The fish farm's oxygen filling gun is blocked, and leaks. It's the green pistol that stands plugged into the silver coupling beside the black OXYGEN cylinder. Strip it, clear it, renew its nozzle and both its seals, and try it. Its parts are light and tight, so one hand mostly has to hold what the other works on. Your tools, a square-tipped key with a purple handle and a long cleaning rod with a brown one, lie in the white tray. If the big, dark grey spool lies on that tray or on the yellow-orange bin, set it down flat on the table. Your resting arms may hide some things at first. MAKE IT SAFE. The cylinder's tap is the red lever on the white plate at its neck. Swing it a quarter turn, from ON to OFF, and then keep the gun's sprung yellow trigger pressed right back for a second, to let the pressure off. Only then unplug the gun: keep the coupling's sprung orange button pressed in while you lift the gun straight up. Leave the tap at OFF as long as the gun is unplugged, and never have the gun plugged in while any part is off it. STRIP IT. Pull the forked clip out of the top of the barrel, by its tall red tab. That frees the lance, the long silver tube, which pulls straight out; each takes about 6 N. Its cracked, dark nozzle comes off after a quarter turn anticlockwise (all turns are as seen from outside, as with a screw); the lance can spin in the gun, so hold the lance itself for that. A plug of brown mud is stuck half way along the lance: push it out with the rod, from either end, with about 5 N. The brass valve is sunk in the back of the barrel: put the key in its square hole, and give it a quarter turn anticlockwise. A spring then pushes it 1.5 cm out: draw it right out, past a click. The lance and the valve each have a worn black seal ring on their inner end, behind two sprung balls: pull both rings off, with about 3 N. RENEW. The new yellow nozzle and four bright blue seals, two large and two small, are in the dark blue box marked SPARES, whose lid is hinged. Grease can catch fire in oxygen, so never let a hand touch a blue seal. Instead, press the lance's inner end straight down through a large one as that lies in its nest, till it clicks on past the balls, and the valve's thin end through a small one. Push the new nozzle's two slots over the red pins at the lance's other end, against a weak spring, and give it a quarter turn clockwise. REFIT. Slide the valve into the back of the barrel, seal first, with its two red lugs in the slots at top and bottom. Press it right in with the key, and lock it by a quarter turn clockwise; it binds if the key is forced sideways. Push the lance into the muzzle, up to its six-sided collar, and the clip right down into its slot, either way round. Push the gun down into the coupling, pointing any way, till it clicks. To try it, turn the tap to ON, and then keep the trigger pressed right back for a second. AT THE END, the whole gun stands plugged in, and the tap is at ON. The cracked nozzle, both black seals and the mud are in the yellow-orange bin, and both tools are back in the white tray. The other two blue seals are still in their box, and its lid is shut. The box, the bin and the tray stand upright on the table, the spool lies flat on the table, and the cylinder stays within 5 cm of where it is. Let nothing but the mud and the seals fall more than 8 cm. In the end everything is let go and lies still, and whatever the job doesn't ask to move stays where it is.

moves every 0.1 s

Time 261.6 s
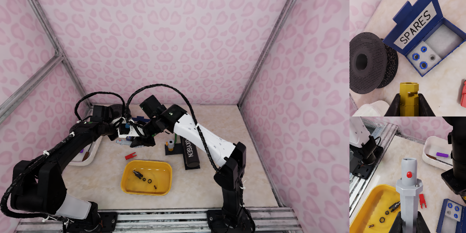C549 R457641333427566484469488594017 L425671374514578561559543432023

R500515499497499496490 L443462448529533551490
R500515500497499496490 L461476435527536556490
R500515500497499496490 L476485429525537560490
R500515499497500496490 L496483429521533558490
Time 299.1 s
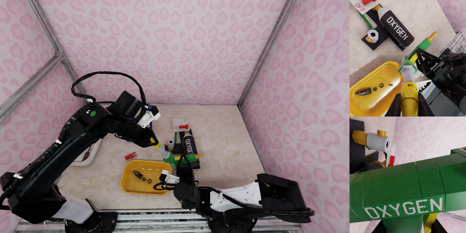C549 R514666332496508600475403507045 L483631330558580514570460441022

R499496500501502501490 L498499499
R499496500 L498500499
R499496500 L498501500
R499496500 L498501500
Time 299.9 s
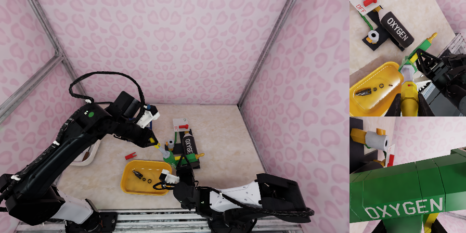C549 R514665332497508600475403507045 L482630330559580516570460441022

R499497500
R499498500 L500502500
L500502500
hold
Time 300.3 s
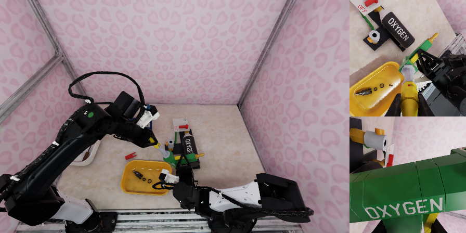C549 R514665332497507600475403507045 L482630330558580516571460442022

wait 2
L498502498498500501520
L497503496498500502520
L493500493497502502517
L489497490496503503500
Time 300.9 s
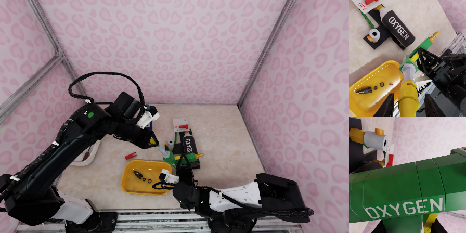C549 R514665332497507600475403507045 L481631329557581515571461442040

L483483493501505500500
L480467497506508496500
L474476511517511492500
L472491521525514490500
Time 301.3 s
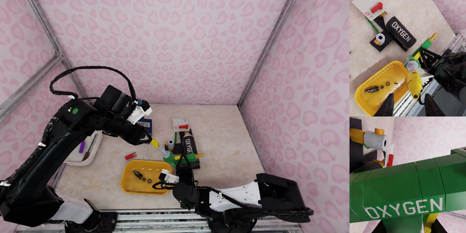C549 R514665332497507600475403507045 L474625331560578520568464437040

L464521524529516491500
L464535529532518491500
L465546531532518493500
L468547531533519493500
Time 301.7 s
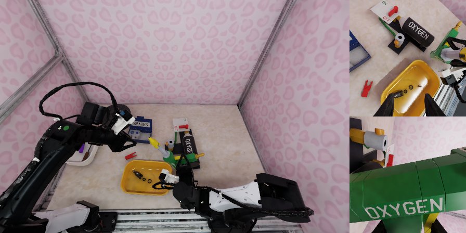C549 R514665332497507600475403507045 L457643337564571530563475426040

L471550531533518494500
L471553530532518495500
L473554528532517496500
L473554528532516496500
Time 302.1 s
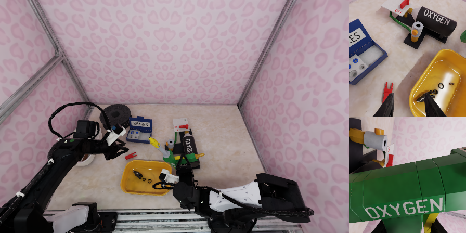C549 R514665332497507600476403507045 L444667344568563538556490418040

L473559526529515496500
L473562524526513496500
L478555517520511496500
L483547512515508495500
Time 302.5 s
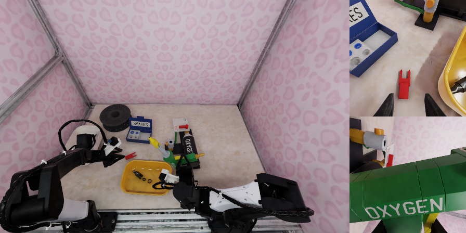C549 R514665332497507600476403507045 L433691348571557541551498414040

L492526506509506495500
L497512501503503495500
L502500499502503495500
L504497498501503495500
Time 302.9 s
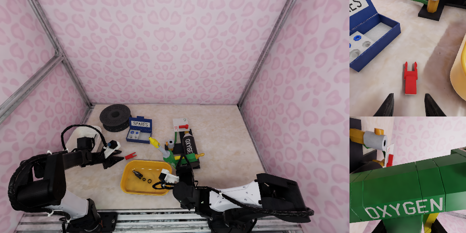C549 R514665332497507600476403507045 L431697350571556542550502413040

L504497497500502495500
L504497497500502494500
L504497497500502494500
L504498497500502494500
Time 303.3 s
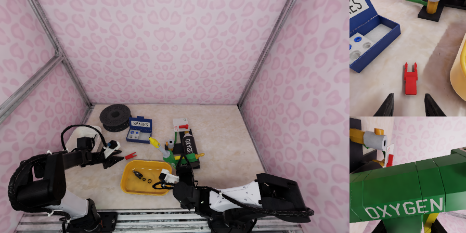C549 R514665332497507600476403507045 L431697350572555542549502413040

L503499497499502495500
L502500497499501497500
L502499498
hold
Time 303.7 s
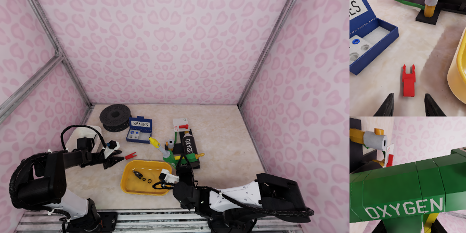C549 R514665332497507600476403507045 L432697349574553541548501413040

hold
hold
hold
L502503505502500500500
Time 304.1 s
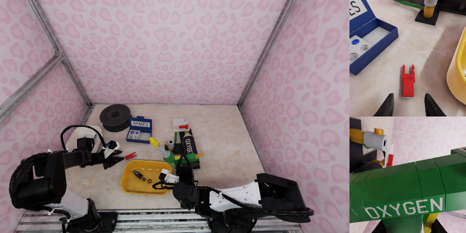C549 R514665332497507600476403507045 L432696349575552541548500412040

L503505510505500500500
L507514513505500499500
L511522514505500498500
L513523511503500498500
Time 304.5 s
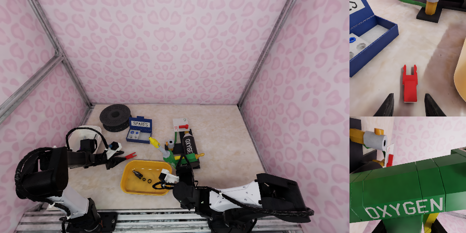C549 R514665332497507600476403507045 L434702351575551541548500412040

L511520510503500498500
L507510510503499500500
L504506508503499500500
L502503504502499500500
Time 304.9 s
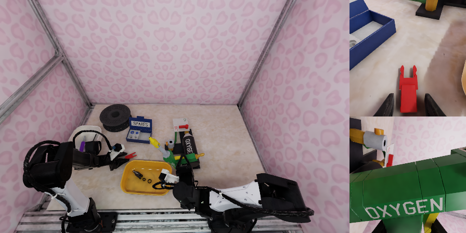C549 R514665332497507600476403507045 L437706352576549542548500412040

L501504501500500500500
L501504500
L501503501
L501502501
